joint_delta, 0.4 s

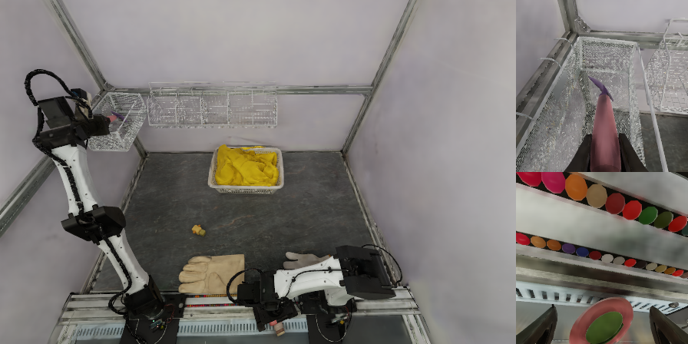R joints 89 85 42 -55 -18 70, -53 -116 18, -32 -12 -94, 30 -95 1, 84. L joints 25 126 158 -57 18 8, 534 502 393, 90 9 -43, 10 -99 0, 24. Camera -111 -43 879, 63 -3 -77, -3 -100 1

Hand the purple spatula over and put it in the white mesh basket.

R500500500500500500458 L500497484515501498520
